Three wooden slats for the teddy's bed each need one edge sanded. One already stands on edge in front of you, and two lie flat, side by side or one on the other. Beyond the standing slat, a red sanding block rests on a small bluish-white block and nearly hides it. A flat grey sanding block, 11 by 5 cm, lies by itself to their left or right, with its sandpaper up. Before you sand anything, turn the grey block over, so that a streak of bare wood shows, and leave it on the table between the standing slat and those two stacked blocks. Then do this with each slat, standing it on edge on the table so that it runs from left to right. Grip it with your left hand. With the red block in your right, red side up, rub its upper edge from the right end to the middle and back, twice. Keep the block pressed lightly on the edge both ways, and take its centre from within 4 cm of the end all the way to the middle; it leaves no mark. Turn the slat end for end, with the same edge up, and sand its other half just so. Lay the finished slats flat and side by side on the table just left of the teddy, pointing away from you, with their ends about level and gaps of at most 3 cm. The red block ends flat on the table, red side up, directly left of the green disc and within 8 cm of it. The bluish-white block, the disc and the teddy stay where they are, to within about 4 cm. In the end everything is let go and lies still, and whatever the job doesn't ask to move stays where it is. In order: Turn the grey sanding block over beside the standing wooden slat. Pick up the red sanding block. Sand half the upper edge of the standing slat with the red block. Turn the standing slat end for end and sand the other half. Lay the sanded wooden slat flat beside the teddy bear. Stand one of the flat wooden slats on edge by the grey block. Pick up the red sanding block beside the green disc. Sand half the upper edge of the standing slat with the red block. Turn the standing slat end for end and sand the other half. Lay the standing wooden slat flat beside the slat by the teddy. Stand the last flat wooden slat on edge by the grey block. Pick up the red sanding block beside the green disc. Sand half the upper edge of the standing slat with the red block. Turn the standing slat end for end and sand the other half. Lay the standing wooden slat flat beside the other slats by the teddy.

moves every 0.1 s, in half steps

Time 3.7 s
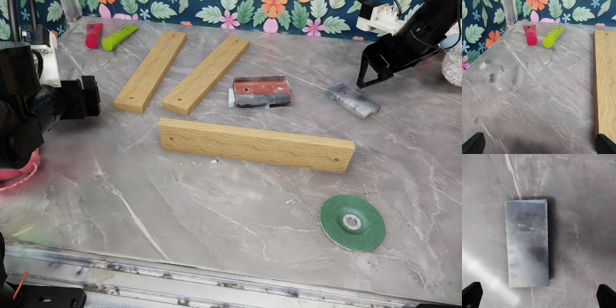C547 R573589387481593531582498557093 L423588377487530594599504512092

R491508491492496501500
R491508491492496501500
R491508491494496503500
R491506493
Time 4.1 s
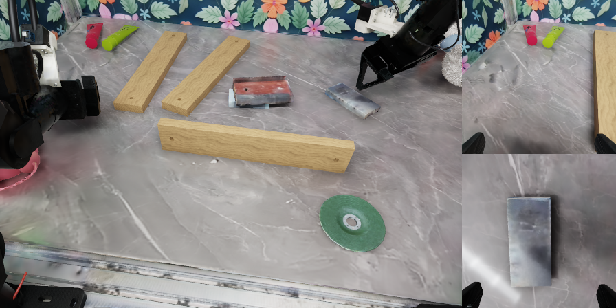C547 R573590386481594529582499558093 L423588377487530594599504512092

R493502497
R496502499
hold
hold
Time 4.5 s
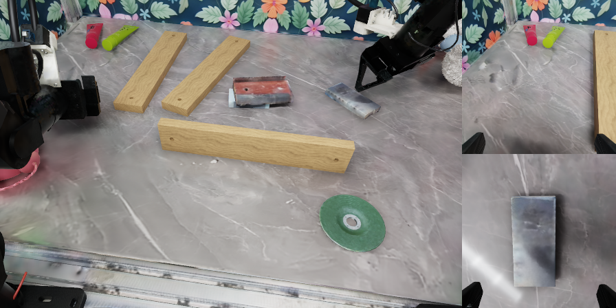C547 R572590385480594527581501559093 L423588377487530594599504512092

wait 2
R496504515508502499500
R494510527516502500500
R491532521514502500500
R491558507506504499500
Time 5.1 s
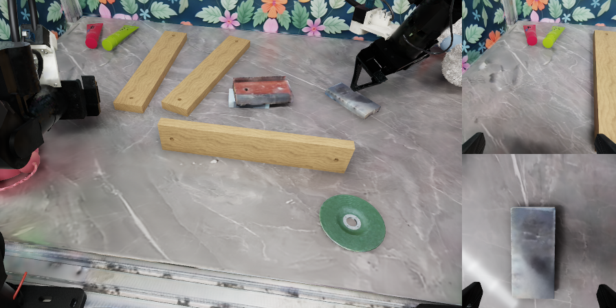C547 R570592387479593531580498560093 L423588377487530594599504512092

R495570495500504498500
R501574492496504499500
R507560491496506499500
R509546493498506498500
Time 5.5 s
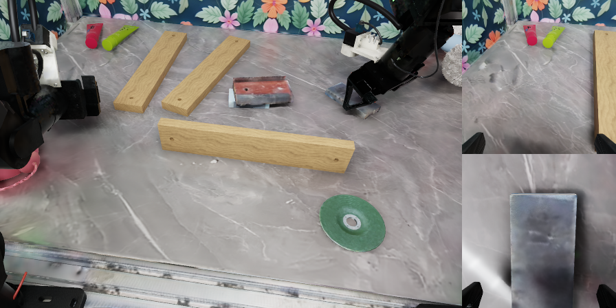C547 R569602385478594528580501560093 L423588377487530594599504512092

R510526497
R508516499
R508510501
R510512499
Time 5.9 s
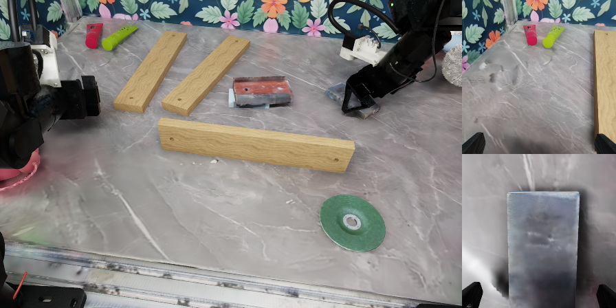C547 R569603385478593529580500560093 L423588377487530594599504512092

R510512497
R510512497
R510510497
R508506499
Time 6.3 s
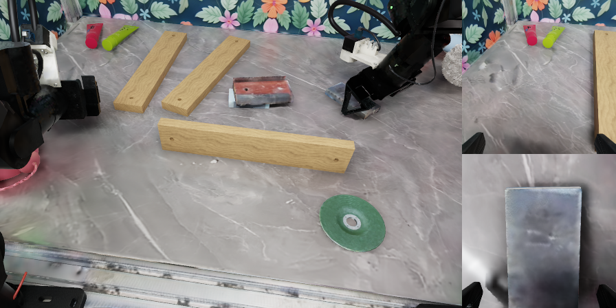C547 R569605385479594528581500559093 L423588377487530594599504512092

R508504499
R506502499
hold
hold
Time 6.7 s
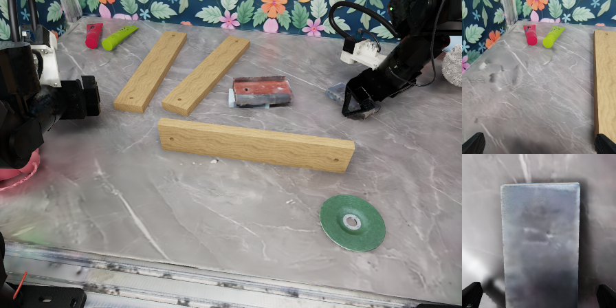C547 R570605385480594529581500558093 L423588377487530594599504512092

hold
R500498500500500500460
R500498500500500500460
R500498500500500500460
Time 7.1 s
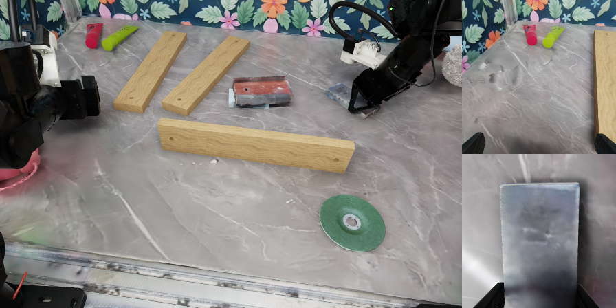C547 R570605385480594529581500558053 L423588377487530594599504512092

R500498500500500500460
R498498500500500500460
R498498500500500500460
R500498500500500500460
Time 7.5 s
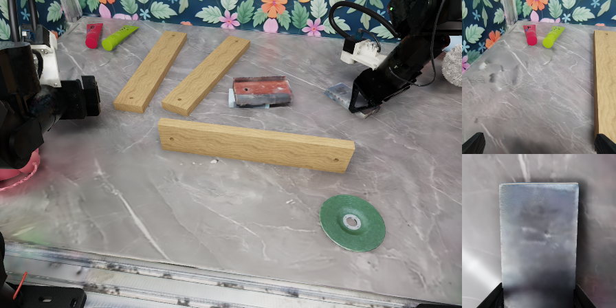C547 R570605385480594529581500558051 L423588377487530594599504512092

R500488486492500501490 L503514492488496502500
R500478472486498500490 L506528483476492503500
R490438473487498506490 L542496486476498499500
R481398479490498512490 L574456493481506497500
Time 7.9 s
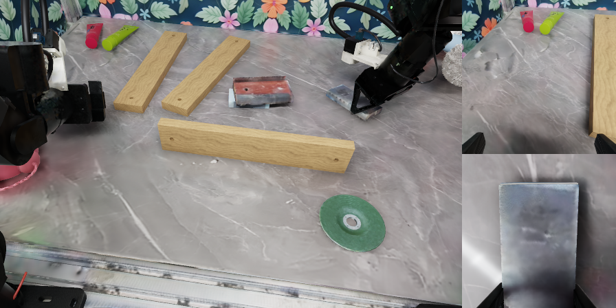C547 R570604383480595524581502558051 L426591375487538592599506512092

R456368490494504529490 L606426503483516478500
R431346500499510547490 L613430502479522463500
R406360493493520566490 L608464495462524443500
R388384480485526579490 L609492486449530426500
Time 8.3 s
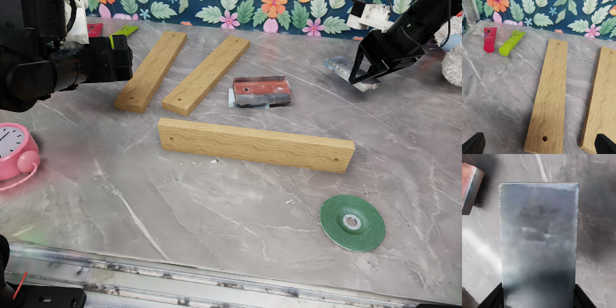C547 R564588384467592523583516554051 L443573379503539592600492500092

R377404471478528588490 L611504484444534417500
R367406473477528594490 L617498483443538411500
R363402475480528598490 L619492487445540409500
R364394481484528599490 L618486489445540409500
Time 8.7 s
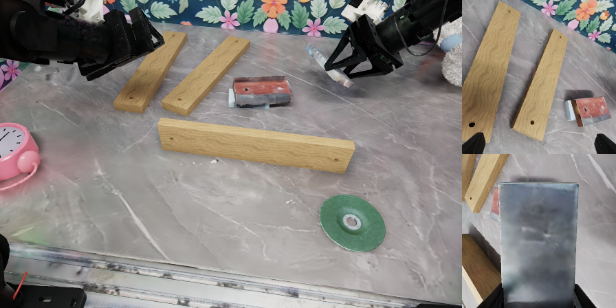C547 R549581380438576520577554533051 L460572379536551578587452490092

R370390478484530597490 L614476492449542410500
R375386475484532597490 L613464496453544410500
R377380475484534599490 L611452500461546411500
R380372479484536601490 L608438505469546411500
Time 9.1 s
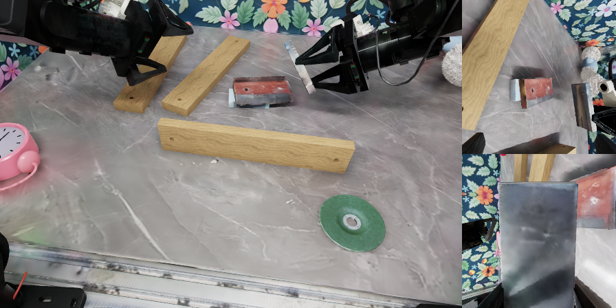C547 R530577371416547526549587502051 L478572380573543553553416495092

R386376478480534598490 L604440505469544413500
R393380469471532597490 L602442504468542416500
R411394468473524583490 L599462500459534425500
R432404475479520568490 L598478492452528434500
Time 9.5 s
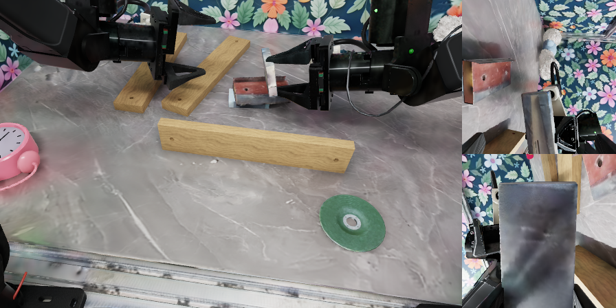C547 R515573364408524531516596476051 L493573382591521535518402512092

R463410497495514547490 L594476491463520451500
R486426512506510529490 L590470493475514465500
R496446515513506518490 L582462496491510477500
R497460508514504512490 L575464499498506486500
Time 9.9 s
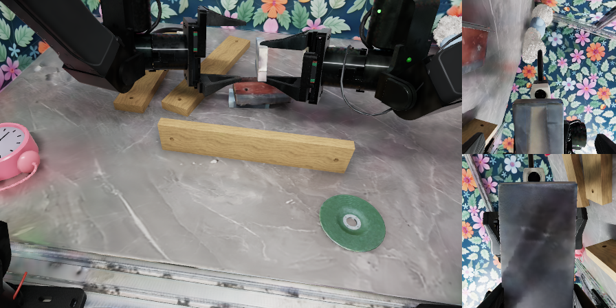C547 R512567364407513535502595470051 L506572379596511525504404526092

R497466507515502508490 L553476505501502492500
R497472505515502506490 L537488507
R496476503513500504490 L520496509
R496482501508500503490 L512498510
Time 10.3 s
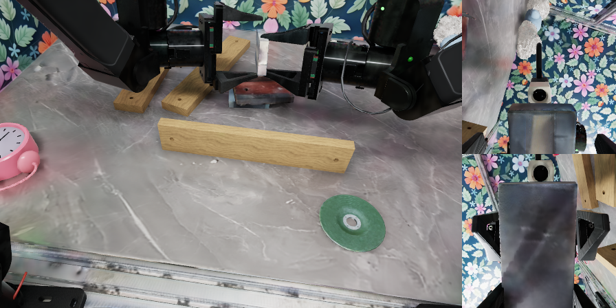C547 R512564365407509536499596474051 L513570378597508523502404527092

R498488500506500501490 L507498509
R498492498 L505496509
R498496498 L507496507
R498496498 L507496507
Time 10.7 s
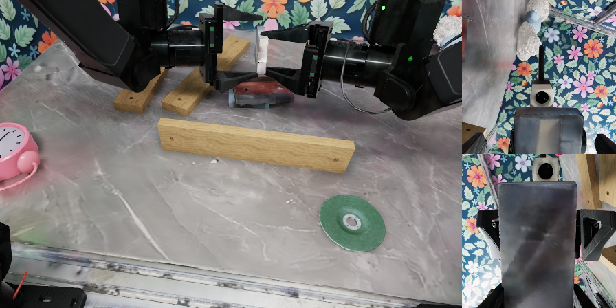C547 R512563365407508536499597475051 L513570379597508524502404527092

L507498505
L505498503
hold
hold
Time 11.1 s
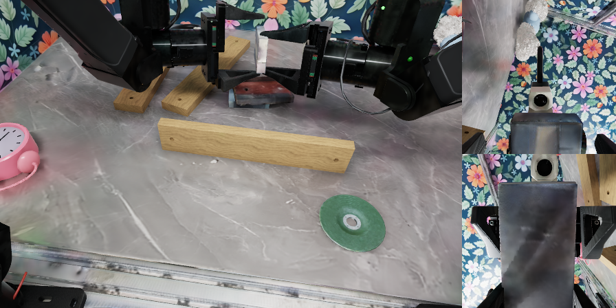C547 R512563365407508536499597475051 L514569380597508524501403526092

hold
hold
hold
L500502500500502500460
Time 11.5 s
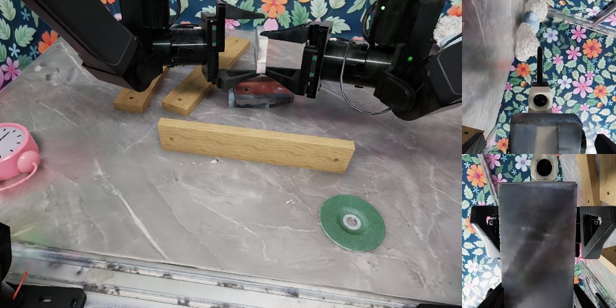C547 R512563365407508536499597476051 L514569380597508524501403526083

L500500500500502500460
L500500500500500500460
R500496500 L498502498500500500460
R500496500 L498504498498500500460
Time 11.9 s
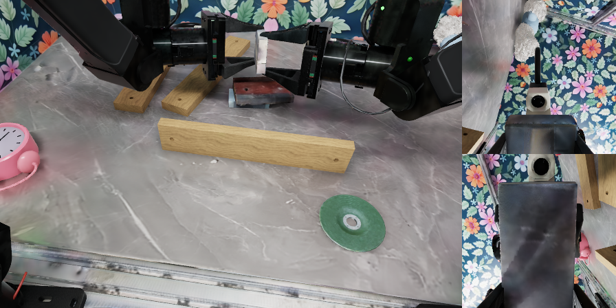C547 R512563365407509536499597475051 L514569380597507524501403525051

R500496500 L498504498498500500460
R500496500 L498504498498500500460
R500496500500500500526 L498504498
R500496500500500502526 L498504498
